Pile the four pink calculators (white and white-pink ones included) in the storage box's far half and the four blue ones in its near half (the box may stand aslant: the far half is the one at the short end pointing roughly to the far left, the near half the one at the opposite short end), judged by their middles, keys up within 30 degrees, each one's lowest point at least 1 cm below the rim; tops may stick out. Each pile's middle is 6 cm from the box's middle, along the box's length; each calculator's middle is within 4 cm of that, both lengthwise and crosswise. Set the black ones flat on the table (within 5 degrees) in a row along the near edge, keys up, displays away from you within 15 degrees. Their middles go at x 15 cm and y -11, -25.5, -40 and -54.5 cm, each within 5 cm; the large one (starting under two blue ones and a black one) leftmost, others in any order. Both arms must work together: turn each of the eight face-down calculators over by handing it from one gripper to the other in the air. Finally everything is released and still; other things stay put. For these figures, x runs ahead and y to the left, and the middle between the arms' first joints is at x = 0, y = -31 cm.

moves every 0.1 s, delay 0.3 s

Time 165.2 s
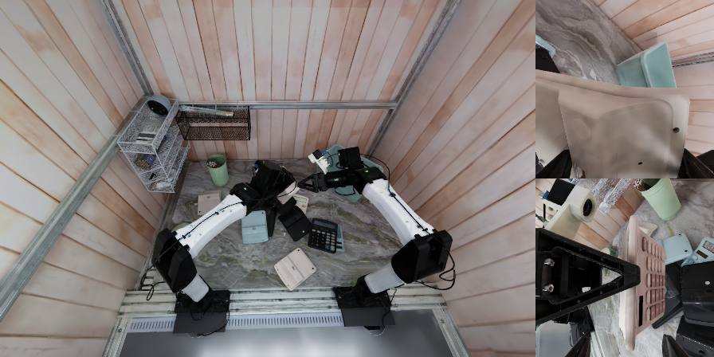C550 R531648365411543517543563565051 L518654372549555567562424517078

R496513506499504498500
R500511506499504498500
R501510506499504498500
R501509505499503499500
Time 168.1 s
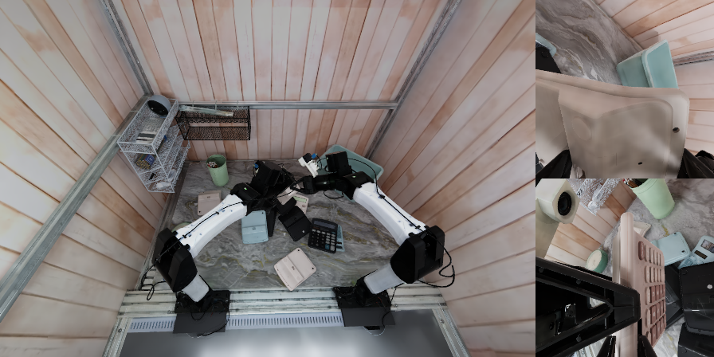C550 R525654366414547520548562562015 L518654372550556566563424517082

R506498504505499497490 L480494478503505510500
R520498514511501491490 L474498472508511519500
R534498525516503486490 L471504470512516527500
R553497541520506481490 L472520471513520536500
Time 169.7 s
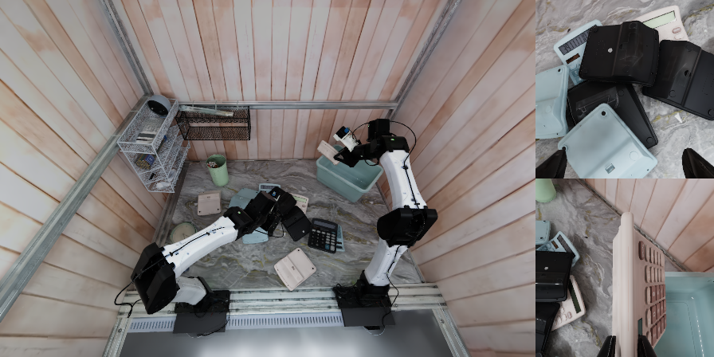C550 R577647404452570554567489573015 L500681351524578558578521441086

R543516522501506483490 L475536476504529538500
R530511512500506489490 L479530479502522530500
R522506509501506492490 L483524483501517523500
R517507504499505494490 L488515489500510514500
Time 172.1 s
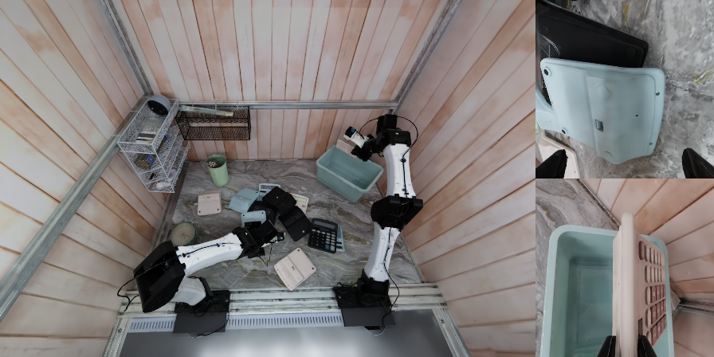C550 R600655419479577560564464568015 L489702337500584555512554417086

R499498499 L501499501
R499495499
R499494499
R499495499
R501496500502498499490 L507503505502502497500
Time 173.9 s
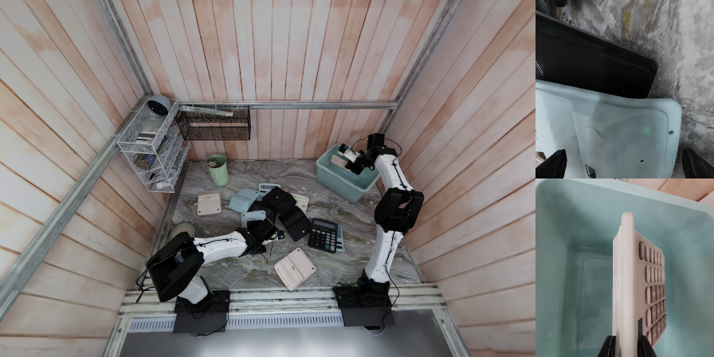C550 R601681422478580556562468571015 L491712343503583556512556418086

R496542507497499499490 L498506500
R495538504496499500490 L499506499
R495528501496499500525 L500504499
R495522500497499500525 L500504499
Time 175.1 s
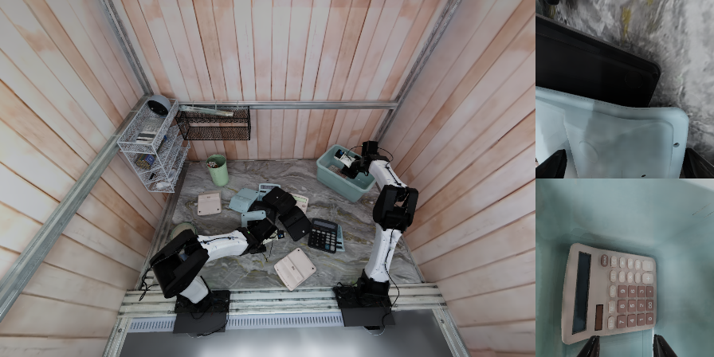C550 R601691425477579557562466571038 L491714345503583556512555417086

R504475491 L497503497
R502489490498499499500 L497503497
R501500489496499499500 L497503497
R501503489495499499500 L497503497
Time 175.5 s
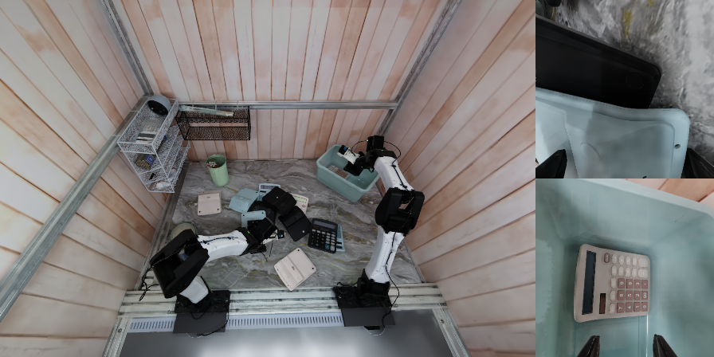C550 R602680422477578558562466571038 L491714345504583556511555417086

R501503489496499499500 L497503497
R501503490496500499500 L497503497
R502502491496500499500 L497503497
R502502491496500499500 L497503497
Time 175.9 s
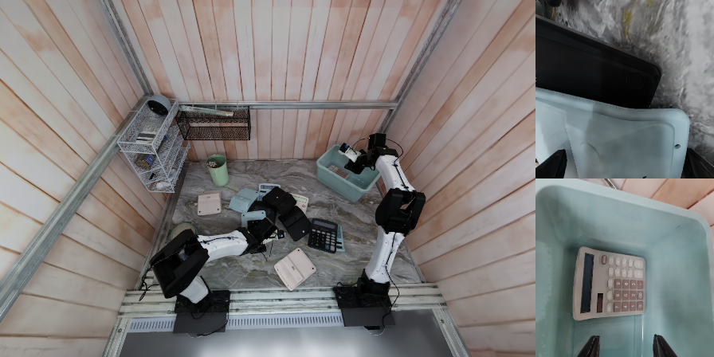C550 R602679422477578558562465571038 L491714345504583556511555417086

R502502492497500499500 L497503497
R502500495 L497503497
R501499497 L497503497
R501501498 L497503497
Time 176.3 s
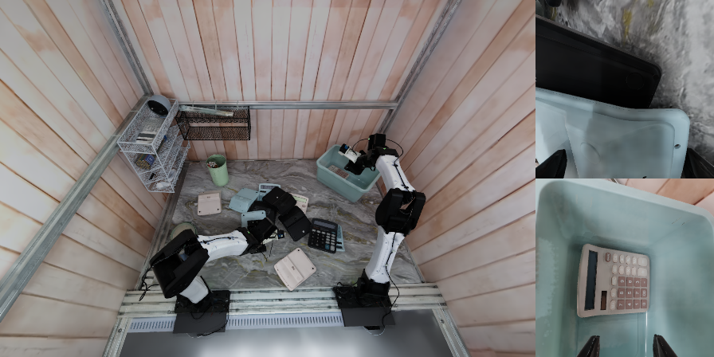C550 R602679420477579556561467572038 L491714345504583556511555417086

R501503499 L497503497
R501503500 L497503497
R501503500 L497503497
R501503500 L497503497
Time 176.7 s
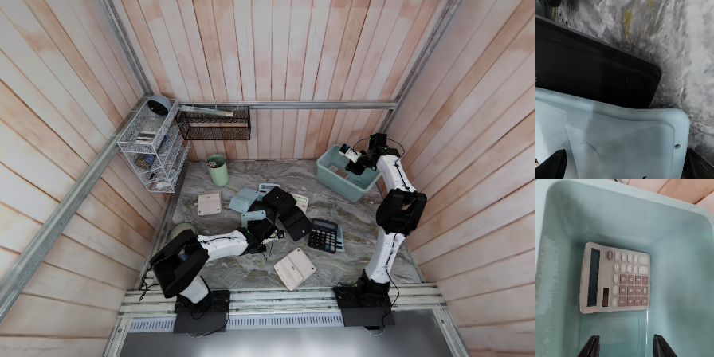C550 R602678419477580556561467572038 L491714345504583556511555417086

R500503500 L497503497
R500503500 L497503497
R500503500 L497503497
R500503500 L497503497
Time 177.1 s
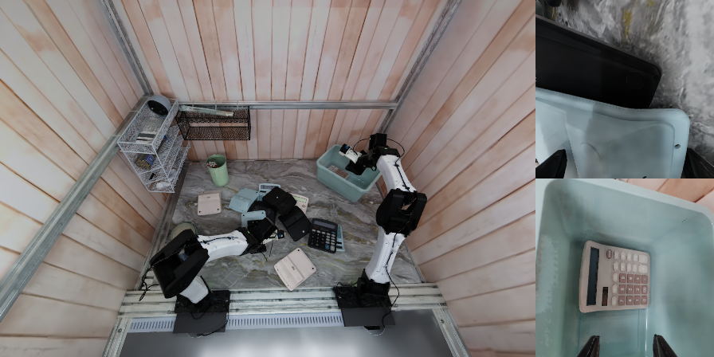C550 R602678419478580556561467572038 L491714345504583556511555417086

R490501487493500505500 L497503497499500501469
R481498473486499510500 L497503497499500501469
R469489463481498514509 L498503497498500500479
R460476459481498518509 L497503496498500501479
R450471458481497519509 L495501494497500502479
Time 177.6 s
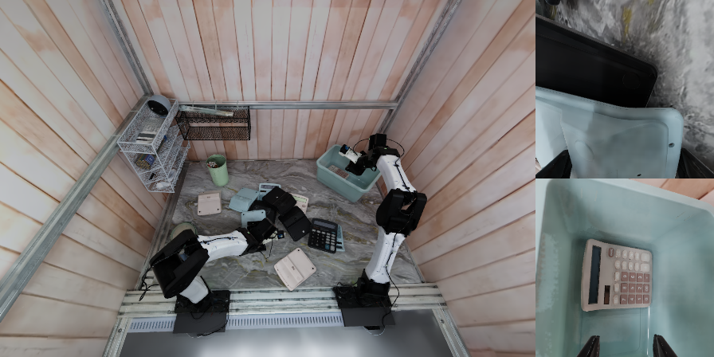C550 R602679418477582553561470573038 L491714345503582556511556418078

R443476454479495521500 L493499492496500503490
R441479453478495521500 L492488491496501504490
R442481453478495521500 L492477491496503504490
R442486456479495520500 L502461496501510502490
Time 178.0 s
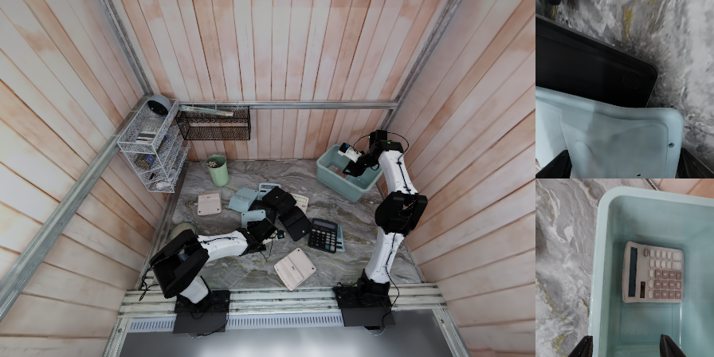C550 R593672408467585540563488577049 L491714345503582557511556418078

R440487459481494520500 L515446504508517499490
R438488463482494520500 L529438512519527495490
R437486464484494520500 L539435515526535493490
R437488461483495519500 L540442511531539495490
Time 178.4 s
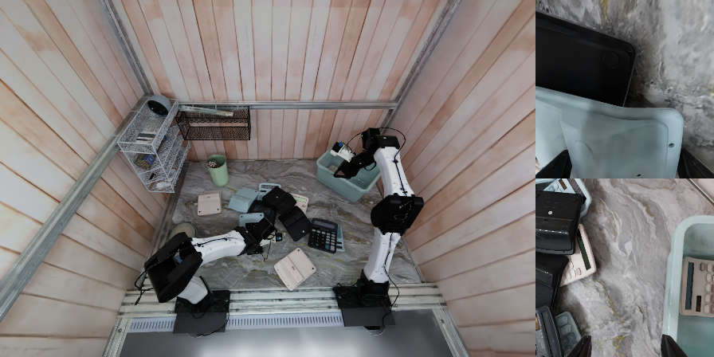C550 R577667396452584523558511581050 L489711341502586551505551414078

R438490457481496518500 L540450507535542497490
R442492453479497516500 L541453504538541498490
R445493452478498514500 L542449506542540497490
R449494450476498513500 L543443506545537496490
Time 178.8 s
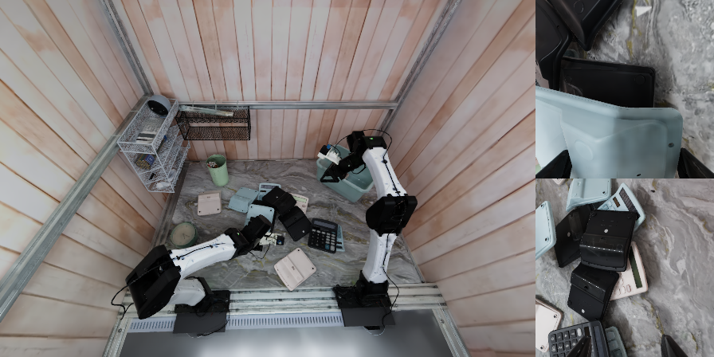C550 R559666386439579508549530582050 L495700342522577560480564425078

R451495449476499511500 L542439505547535494490
R455496450477499510500 L536444503542529494490
R458497450479499508500 L529450501536523493490
R466496460484498507500 L523455502527515492490
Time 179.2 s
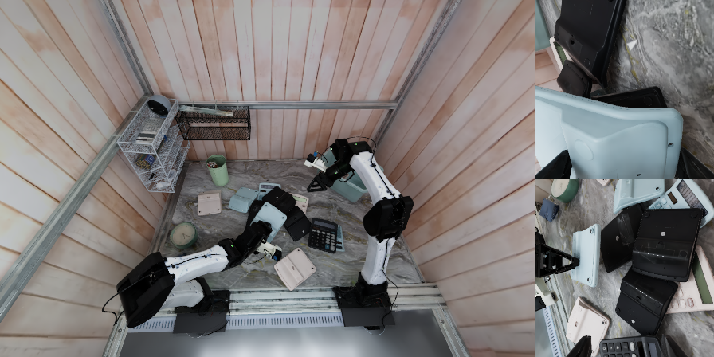C550 R543666371432572489542550576050 L501699340542562566452577458078

R472497467488498506500 L519460502520510492490
R481496480492499505500 L517462504515506491490
R488496487494500504500 L515464504512504490490
R492494494496500504500 L514466504510502490490
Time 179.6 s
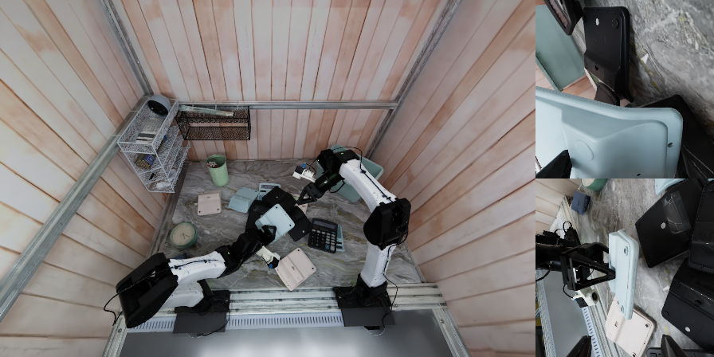C550 R532668356430566474537565566050 L505697338555550567442581488078

R494494495496500504500 L513467504509501490490
R494494495496500504500 L513467504509501490490
R494494495496500504500 L512468505509501490490
R494494495496500504500 L510470505508500491490
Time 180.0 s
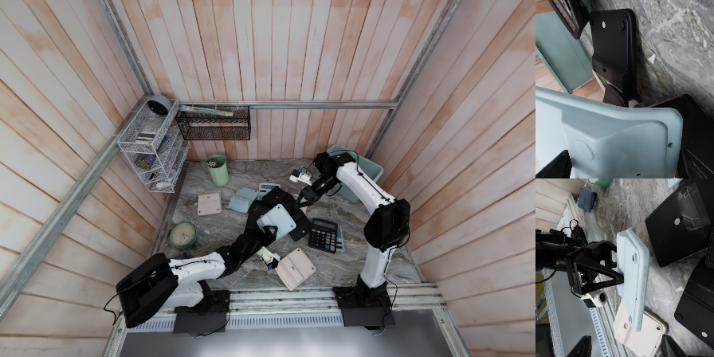C550 R530668353430565472536567564050 L506696338558547567442581493078

R495495495497500503500 L507474505506500492490
R497497496497500502500 L505479504505499494490
R498498497 L504486504503499496490
R500499498 L503493503
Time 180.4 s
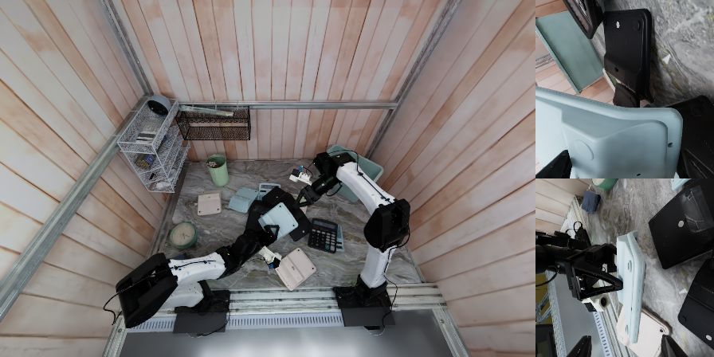C550 R529668353428563471535569563050 L508693338561542568445584497078

L501497502
hold
L499503500
L500503500
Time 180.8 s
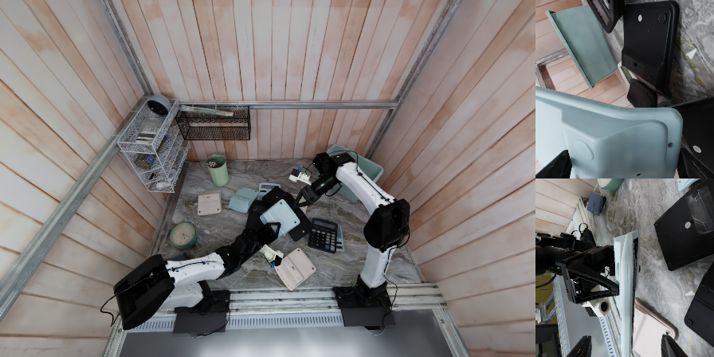C550 R528667352427561470534571562050 L509688339563536569449586501078

L500503500
L500503500
L500503500
L500503500
L500503500
L500503500
L499502500
hold
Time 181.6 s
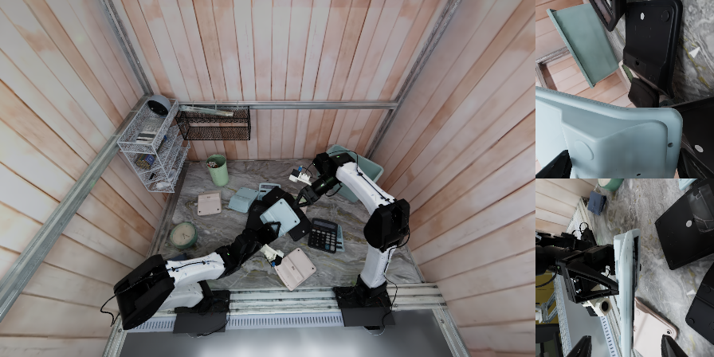C550 R528667352427561469534571562050 L509688339562536569449586501078

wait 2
R495505503502501500500
R489509506503503501500
R483515502503503501500
R479518498502502501500
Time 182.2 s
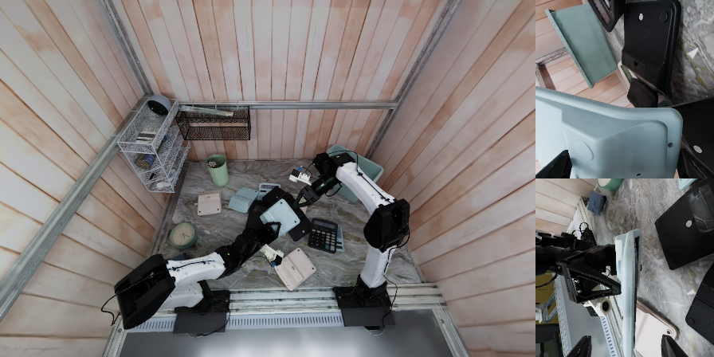C550 R528667352427561469534571562050 L509688339562536569449586500078

R481514494502501501500
R484511494501500501500
R491506496
R495503499
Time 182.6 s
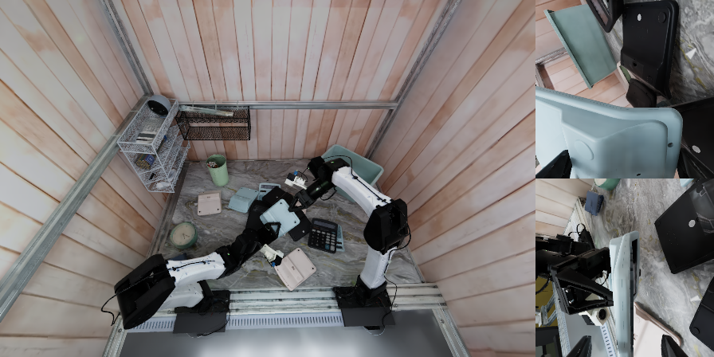C550 R523672350427561469535572560050 L509688339562537569449586500078

R498500501
R499498501
R499498501
R499498500
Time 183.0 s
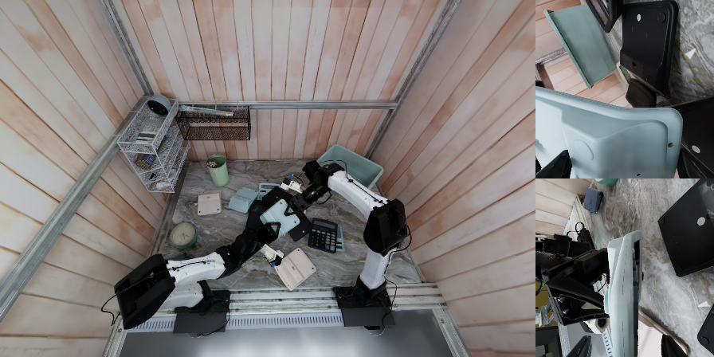C550 R521675348428561468535572559050 L509688339562537569449586500078

hold
hold
hold
hold
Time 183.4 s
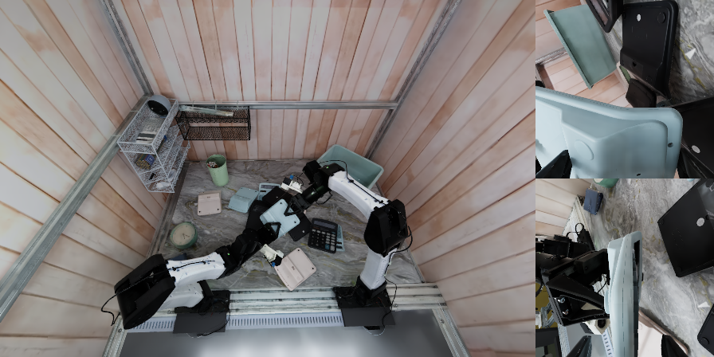C550 R521675348427561469535572560050 L509688339562537569449586500078

hold
hold
hold
R500500500500499499460
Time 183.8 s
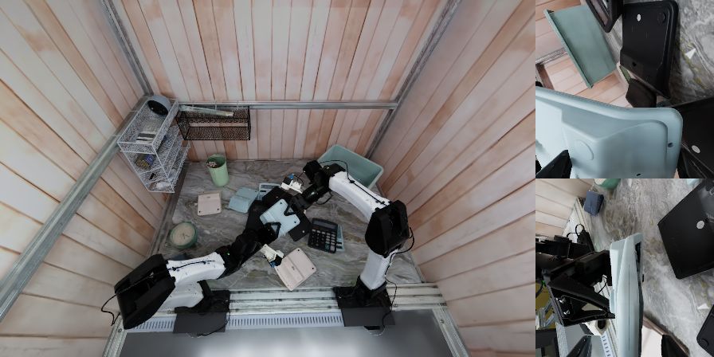C550 R520674348427561470535572561050 L509688339562537569449586500078

R500500500500499499460
R500500500500499500469
R500499500500500500487
R500499500500500500487
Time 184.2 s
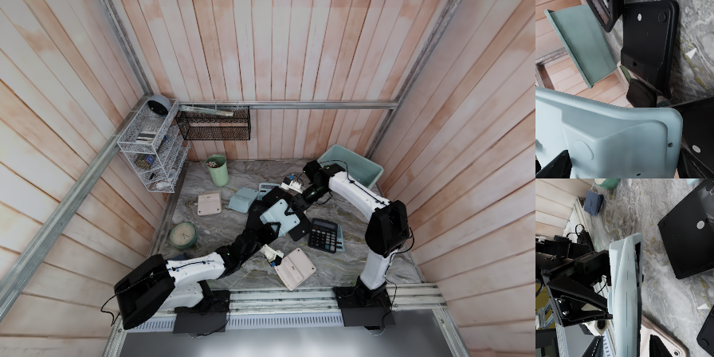C550 R520675348427561470535571561023 L509688339562537569449586500078

R500499500500499500487
hold
hold
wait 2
L500502499500500501514
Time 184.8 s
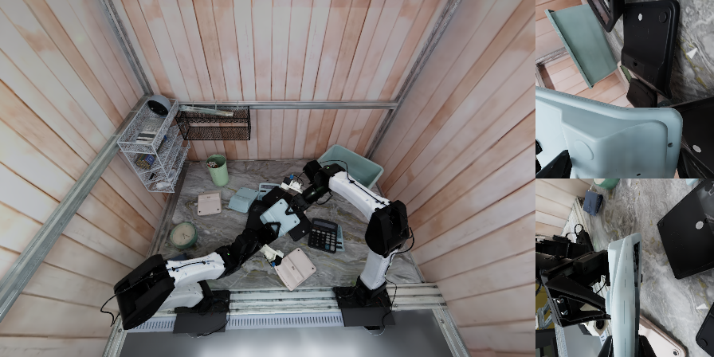C550 R520674348427561470535571561014 L509688339562537569449586500078

L500502499499500501510
L496505497498500502509
R499502502 L493507495497499504500
R502502504502501498490 L484512488494500506500
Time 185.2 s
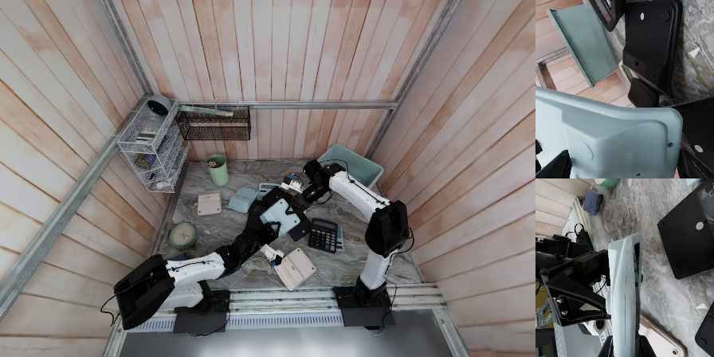C550 R521674348427562470534571562014 L509688339562536569449586501082

R505502505503500496490 L477518480490500509500
R516497514509500491490 L469525482484500512500
R527493523515500487490 L463534486478499515500
R541486536522501482490 L453544503469495518500
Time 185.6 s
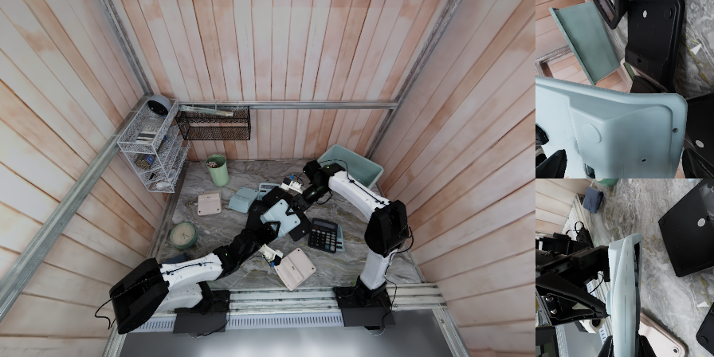C550 R521674348428562469534571561014 L508685338562535570450587501086

R553482545526502479490 L449544515463492519500
R561479550528503477490 L446539523458491516500
R566478550529502475490 L446539522454492514500
R569479548528502473490 L448537524451492507500
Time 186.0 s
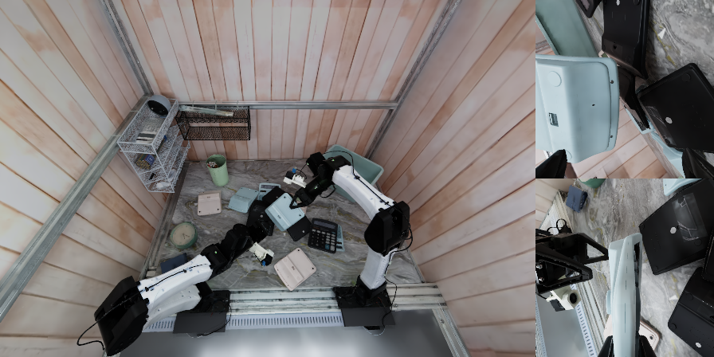C550 R527669355434573480540556572014 L496687340554550568444581484086

R571479547527502471490 L453533525450492502500
R574480548527503470490 L460532530453491496500
R575480548527504469490 L466532533456490492500
R578481548525505468490 L475530526465492491500
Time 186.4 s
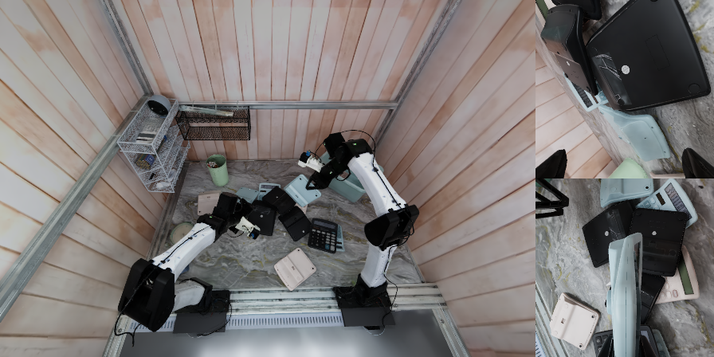C550 R544658372449586507550522584014 L477691359536576554445564446086

R580481548524506466490 L482527518472494491500
R583483549521509465490 L493521499479498493500
R585485548519511465490 L500516490484500494500
R586490550517514466490 L503514482487501496500
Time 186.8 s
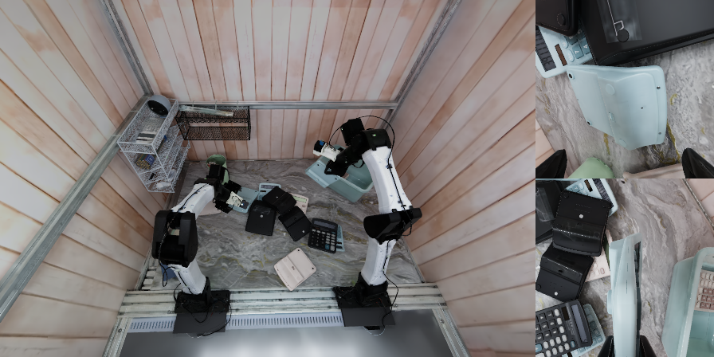C550 R564649386472590533553486584014 L463697381534588534458546422086

R586493550516517467490 L504514481488501496500
R580500549514519471490 L503515482488501497500
R575503549514520475490 L503514483489501497500
R561508539510518481490 L503514483489501497500
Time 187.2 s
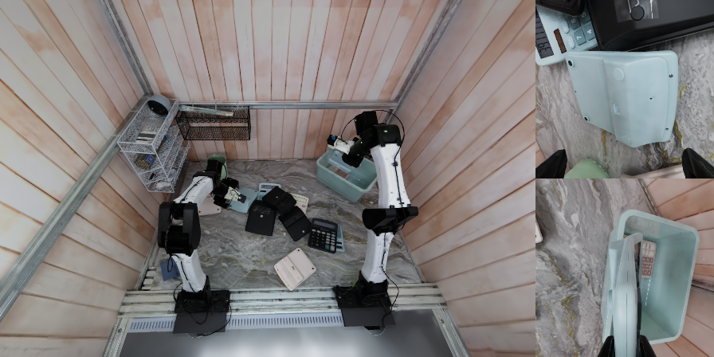C550 R586646399501588548550458575014 L462698384535589530461543419086

R550512530507516485490 L503515483489501497500
R535508521505512490490 L502513485490501497500
R525502515505509492490 L501509488493500498500
R519496512506507494490 L501503493496500499500
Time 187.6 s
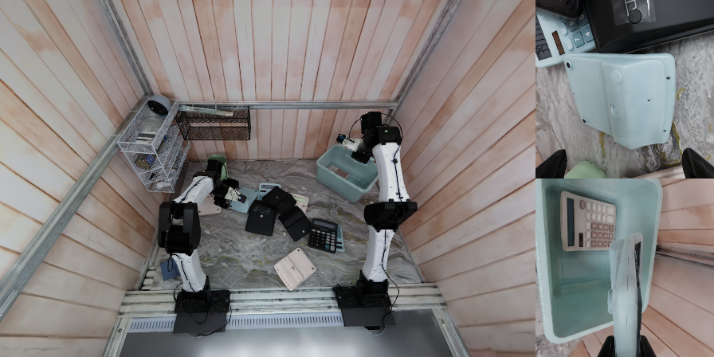C550 R604650409524582551550444566014 L462699383536589528461542418086

R517491511507506494490 L501500497
R516489510508506495490 L500500498
R516490509507506495490
R516490509507506495490
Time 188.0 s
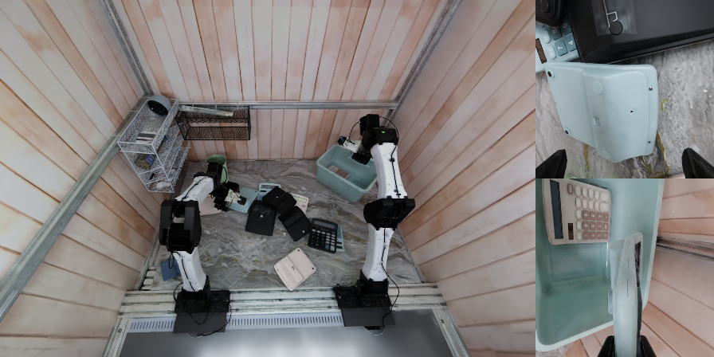C550 R608655411529582549550444566014 L462701380538590521462536415086

R516491508507507495490
R514492507506506495490
R510493505505505497490
R505490502505503498490
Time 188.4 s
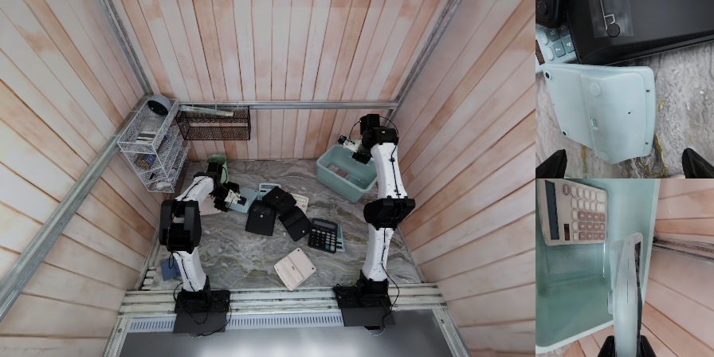C550 R608654412530581550550442564014 L462701380538590520462536415086

R502491501504502500490
R500493498
R499491497
R499492497
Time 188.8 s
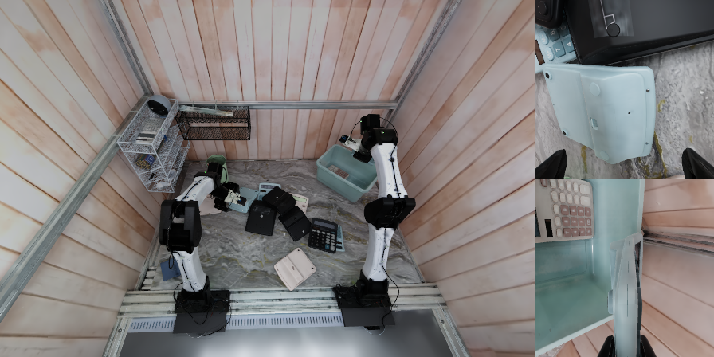C550 R612654414535578551550438561014 L462701380538590520462536415086

R499494497
R499496498
hold
R499502500
